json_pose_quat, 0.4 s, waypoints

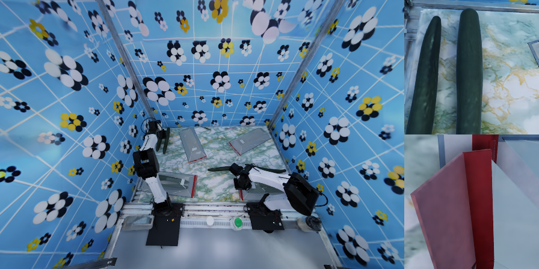R 130 -185 20, -3 -3 -100, -1 -100 3, 8. L 525 414 152, 68 4 -74, 7 -100 0, 55. Camera -135 45 915, 65 3 -76, 1 -100 -4
{"right": {"position": [0.130, -0.185, 0.020], "rotation": [0.017, 1.000, -0.003, -0.015], "gripper": 0.008}, "left": {"position": [0.525, 0.414, 0.152], "rotation": [0.012, -0.931, -0.030, -0.363], "gripper": 0.055}}

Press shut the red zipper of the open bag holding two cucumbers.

{"right": {"position": [0.131, -0.196, 0.030], "rotation": [0.059, 0.998, -0.031, -0.010], "gripper": 0.013}, "left": {"rotation": [0.013, -0.931, -0.031, -0.364], "gripper": 0.056}}
